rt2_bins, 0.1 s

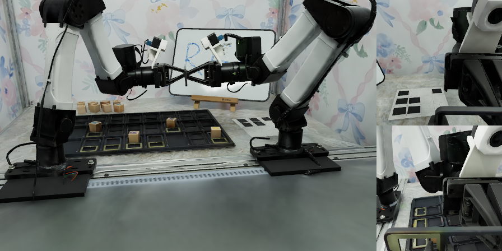R 177 -60 204, 13 99 -6, 99 -13 -5, 11. L 236 -51 200, -12 -99 7, -99 12 5, 5. Camera -756 90 373, 93 -15 -32, -16 -99 0

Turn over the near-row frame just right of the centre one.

0 126 128 128 129 129 130 255 129 128 128 128 127 128 255
